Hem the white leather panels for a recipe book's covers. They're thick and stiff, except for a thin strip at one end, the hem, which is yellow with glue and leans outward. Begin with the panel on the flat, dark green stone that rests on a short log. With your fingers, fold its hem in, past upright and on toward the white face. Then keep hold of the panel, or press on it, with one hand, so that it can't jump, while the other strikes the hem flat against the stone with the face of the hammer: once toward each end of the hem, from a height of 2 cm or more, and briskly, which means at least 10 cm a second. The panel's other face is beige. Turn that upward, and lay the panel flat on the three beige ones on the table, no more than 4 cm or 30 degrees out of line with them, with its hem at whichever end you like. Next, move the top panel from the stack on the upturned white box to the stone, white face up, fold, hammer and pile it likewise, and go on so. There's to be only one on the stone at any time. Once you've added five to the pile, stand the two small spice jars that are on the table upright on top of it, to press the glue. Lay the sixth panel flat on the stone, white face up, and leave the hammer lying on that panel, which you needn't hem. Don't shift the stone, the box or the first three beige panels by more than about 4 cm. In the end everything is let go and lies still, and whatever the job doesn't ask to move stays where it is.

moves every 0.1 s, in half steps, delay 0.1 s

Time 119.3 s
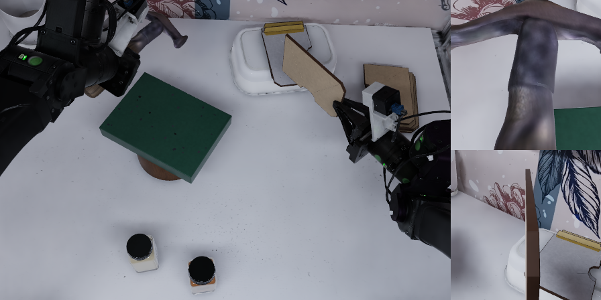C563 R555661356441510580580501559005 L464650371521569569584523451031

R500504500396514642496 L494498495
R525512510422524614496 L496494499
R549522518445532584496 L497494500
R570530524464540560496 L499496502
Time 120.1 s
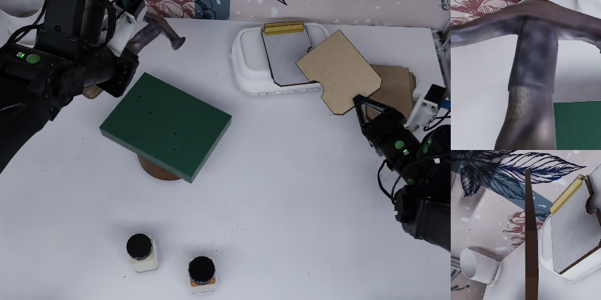C563 R567664361457511590548587512005 L463650371520571568585523452031

R584536529482546534496
R588536530483546532496
R588532533484548533496
R590528534486548532496
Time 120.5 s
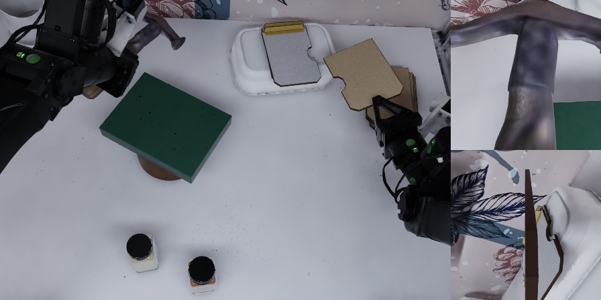C563 R579670365476516596533594493005 L463650371520571568585523452031

R590530534483548532496
R591536533480548533496
R591544530480548533496
R584560525478546531496
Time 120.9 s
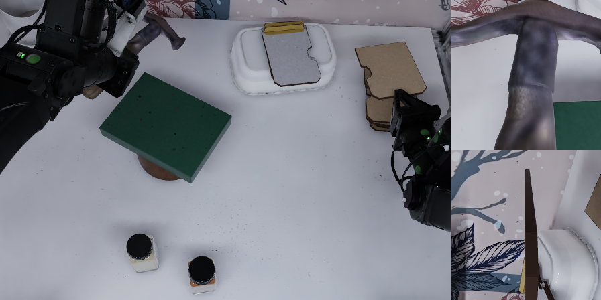C563 R591671370495520598516597481005 L463650371520571568585523452031

R578576523480542530496
R557594514483530522496
R538604507487520513496
R522582502495512506496
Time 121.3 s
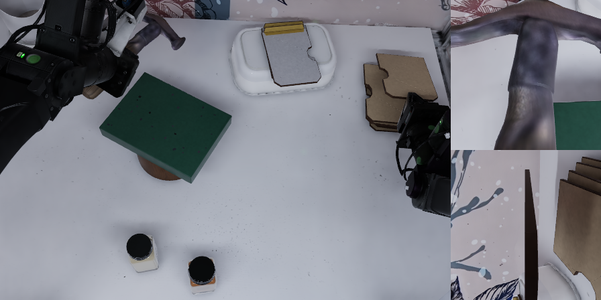C563 R601682373509530595498595470005 L463650371520571568585523452031

R513550503502508501496
R510526500504506498522
R508528496501504498522
R506534495500504497538
